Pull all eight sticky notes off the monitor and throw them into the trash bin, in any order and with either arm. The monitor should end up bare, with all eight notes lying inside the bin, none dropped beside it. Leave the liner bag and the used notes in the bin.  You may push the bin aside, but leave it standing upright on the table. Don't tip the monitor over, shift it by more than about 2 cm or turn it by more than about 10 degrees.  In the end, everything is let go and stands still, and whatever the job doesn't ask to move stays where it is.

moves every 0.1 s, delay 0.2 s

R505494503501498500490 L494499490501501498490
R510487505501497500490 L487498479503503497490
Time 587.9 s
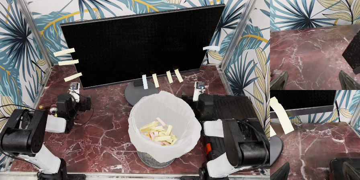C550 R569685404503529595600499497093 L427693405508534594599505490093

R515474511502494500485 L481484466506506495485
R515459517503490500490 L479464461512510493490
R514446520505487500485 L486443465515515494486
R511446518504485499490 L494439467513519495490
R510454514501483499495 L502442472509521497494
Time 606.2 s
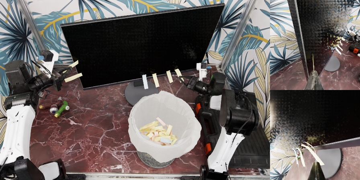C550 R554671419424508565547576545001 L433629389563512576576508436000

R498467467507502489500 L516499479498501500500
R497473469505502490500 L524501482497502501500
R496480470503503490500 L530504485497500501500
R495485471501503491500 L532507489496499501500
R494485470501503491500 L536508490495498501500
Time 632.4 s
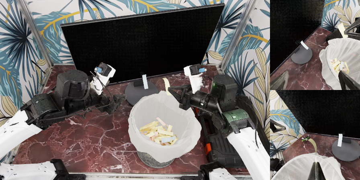C550 R527631363424524560564534568000 L481628360565538565570501429092

R511506472498504489500
R510503479499504492500
R510502482499503493500
R510499484500503494500
R509496484501502496500
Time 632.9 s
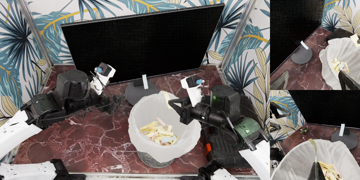C550 R527634352427534560568527568000 L481628360565538565570501429092

R509494485501501497500
R509493487
R509493487501501498500
R507493485
R507492487501500499500
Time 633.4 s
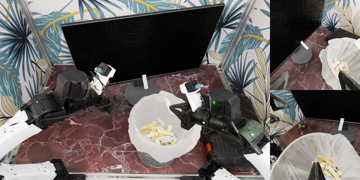C550 R528636347430540559571524567000 L481628360565538565570501429092

R508491491
R508491494
R506491495
R506491495
R505490495
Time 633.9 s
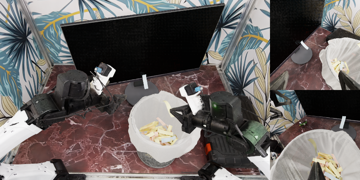C550 R528637345430542558570522568000 L481628360565538565570501429092

R504491496
R503494497
R502498499
hold
hold
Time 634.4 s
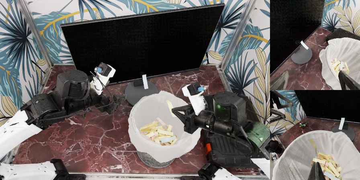C550 R529634343430541559570522568000 L481628360565538565570501429092

hold
hold
R499498502501500501527
R499497504501500502527
R498494512502501504535
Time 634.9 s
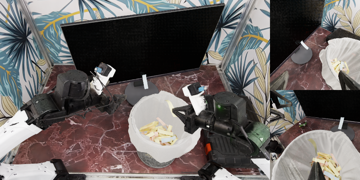C550 R530635344431541559571522567004 L481628360565538565570501429092

R496490520504501506517
R493487531505500510525
R491487539506498512517
R490490539506496511509
R490493538505493512506
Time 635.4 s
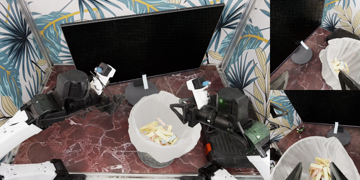C550 R532631351433535565574526562054 L481628360565538565570501429092

R492492538506491514506
R494493539506491515500
R497497539504490515500
R498498537503489515500
R501499534502490514500
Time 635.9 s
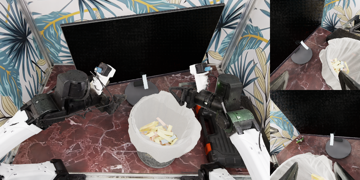C550 R533630369430524567570535562063 L481628360565538565570501429092

R502506532500491514500
R502509530499491514500
R503513529498491513500
R504520528496492512500
R503524526496493512500
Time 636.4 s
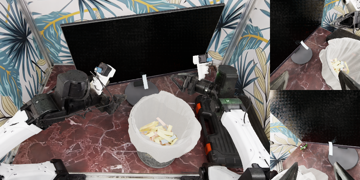C550 R537634385423513562560548564064 L481628360565538565570501429092

R502525522496494511500
R500530520495495511500
R499532519495497510500
R498531516495497509500
R496535514495499508500
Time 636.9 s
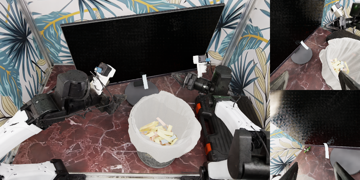C550 R540644397419507558549562561064 L481628360565538565570501429092

R493537512496500508500
R492535509497501507500
R489537508497502507500
R485536507498503507500
R486532505499503506500
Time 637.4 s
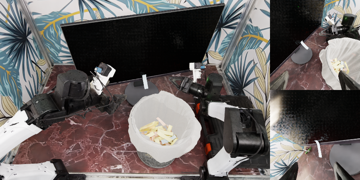C550 R539657403418505557543572555064 L481628360565538565570501429092

R482532503500504506500
R478530502501506506500
R482521500502505504500
R478512496502504503500
R478501495503504502500
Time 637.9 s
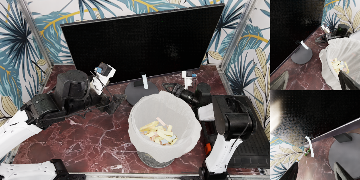C550 R532672406419501559538578550064 L481628360565538565570501429092

R481501495502503501500
R479506493
R484508494
R485508495
R486508494
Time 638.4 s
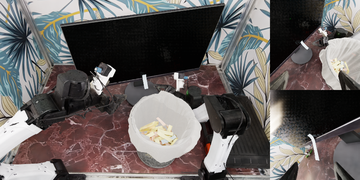C550 R523672405420498560537578551064 L481628360565538565570501429092

R489509495
R493509496
R495509499
R496509502
R495509504
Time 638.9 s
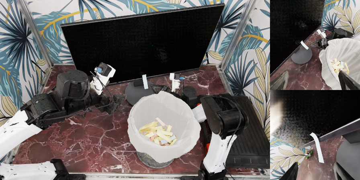C550 R518672404421498561537578551064 L481628360565538565570501429092

R494509506
R495508504
R496509501
R497510499
R497510499
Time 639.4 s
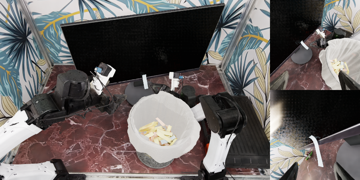C550 R518672406421497562537577551064 L481628360565538565570501429092

R497510499
R497510499
R497510499
R498507499
R499504499
R500502499
R500502499
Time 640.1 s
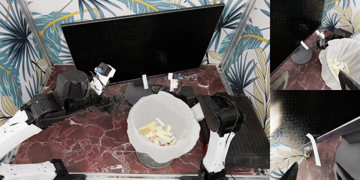C550 R517674406421499562538578550064 L481628360565538565570501429092

R500502499
R500502499
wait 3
R493501504
R486500509
R482498513
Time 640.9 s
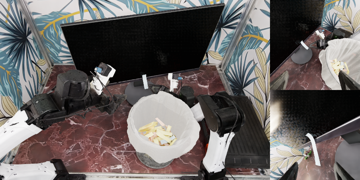C550 R517674406421499562538578550064 L481628360565538565570501429092

R481494517
R487491514502502500491
R491492510502502500492
R496492505501501500476
R498491503501501500481
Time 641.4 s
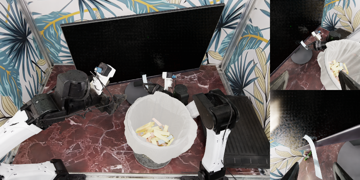C550 R510675409421500561538578550058 L481628360565538565570501429092

R499491502501501501471
R500489502502501501481
R501488500502500501471
R502488500502500501480
R507489496502500501493
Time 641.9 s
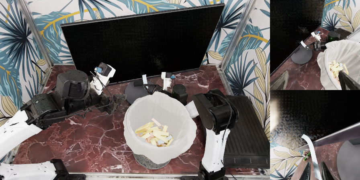C550 R510676409421501562539578548013 L481628360565538565570501429092

R516494500499505501500
R524485497499502500500
R530474495499499499500
R532451493503495498499
R529439487505491496499
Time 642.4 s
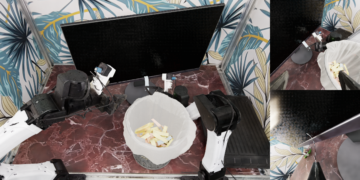C550 R510676407420502560539577550001 L481628360565538565570501429092

R523438481506489493499
R519439479506489492499
R514444473507491490499
R511449469507493489499
R506453462508497487499
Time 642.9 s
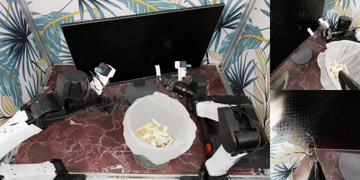C550 R523653403417501556541570558001 L481628360565538565570501429092

R504455458509500486499
R501464455509503486499
R498472456508505486499
R498482462506506487499
R499488464504508487499
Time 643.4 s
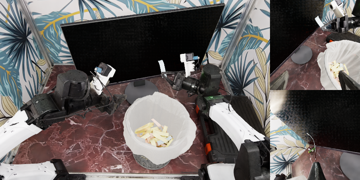C550 R524635388416506555548555568001 L481628360565538565570501429092

R501490463504509486499
R501490461504509486499
R504491459504508486499
R507494459502508486499
R509499460501508486499
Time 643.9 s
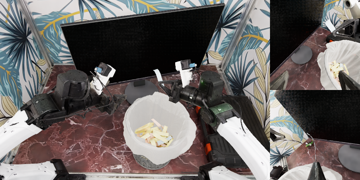C550 R519631371420516558559542569001 L481628360565538565570501429092

R512502461499507485499
R515504465499506486499
R517504471498506488499
R517504476498506490499
R515501484499506493499
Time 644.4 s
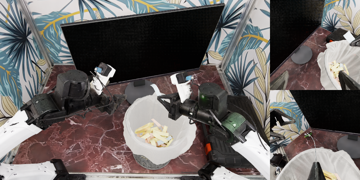C550 R517632354424529559565530569001 L481628360565538565570501429092

R515499488500505495499
R515496490500504497499
R513493489500503498499
R511491489
R510490490500502500499
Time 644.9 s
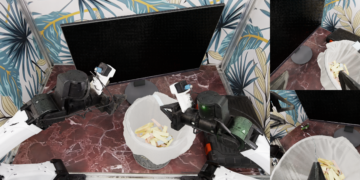C550 R519636347429538559569524568001 L481628360565538565570501429092

R511492491
R511491491499502501499
R510490492500502502499
R509489495500503503499
R508487497500503504499
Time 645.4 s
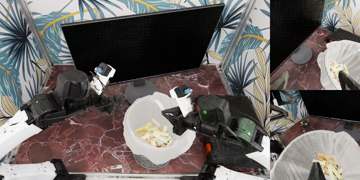C550 R521637343430543558570520569001 L481628360565538565570501429092

R508487499500503505499
R508486499500503505499
R507486499501502505499
R505487499501502504499
R503492500500501503499
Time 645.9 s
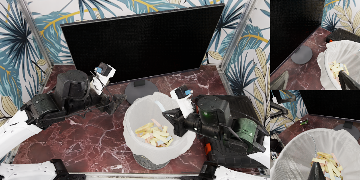C550 R522637342431543558570520568001 L481628360565538565570501429092

R502498500
hold
hold
hold
hold
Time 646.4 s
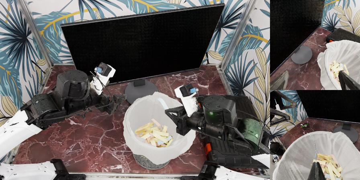C550 R523634342431540560571522567001 L481628360565538565570501429092

hold
R502499503501500499527
R504496506501500499527
R510492511502499498535
R512487513503497497517
R514484515503495496525
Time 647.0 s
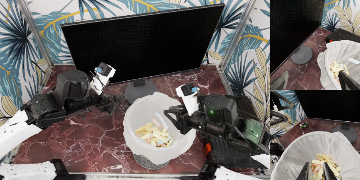C550 R525634344432541561572523565030 L481628360565538565570501429092

R512484514503492495517
R512484515503490494525
R510485513503488494516
R504490506502487495509
R502492503502486496517
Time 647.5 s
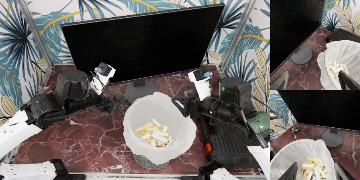C550 R535626354438541567578518560070 L481628360565538565570501429092

R501494501501488496517
R503492503501490497509
R502494503501491497500
R500497501501493498500
R500499500501494498500
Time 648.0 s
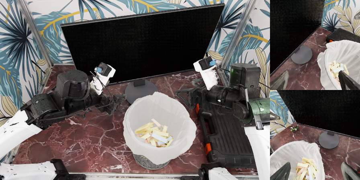C550 R540621359436543564575513565090 L481628360565538565570501429092

R500499500500494499500
R502497502500495499500
R501496502501495499500
R500497502501495499500
R499499501500496499500
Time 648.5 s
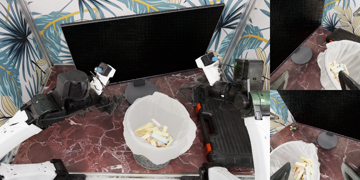C550 R542620361436544563573511567090 L481628360565538565570501429092

R498499499500496500500
R497500498499497500500
R497501498499497500500
R497501498
R497502499
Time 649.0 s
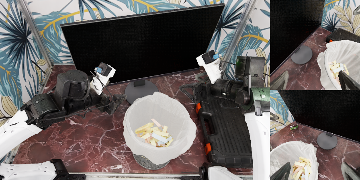C550 R542619362435544562572510568090 L481628360565538565570501429092

R498502499
R498501499
hold
hold
hold
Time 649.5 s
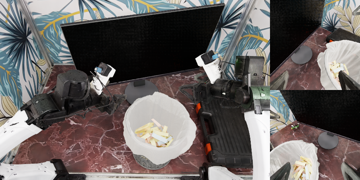C550 R542620362434544561571511570090 L481628360565538565570501429092

hold
hold
hold
hold
hold
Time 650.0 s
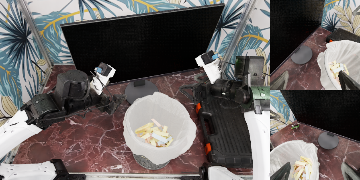C550 R542620362434544560571511570090 L481628360565538565570501429092

hold
hold
hold
hold
hold
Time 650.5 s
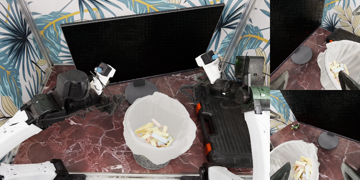C550 R542620362434544560571511570090 L481628360565538565570501429092

done
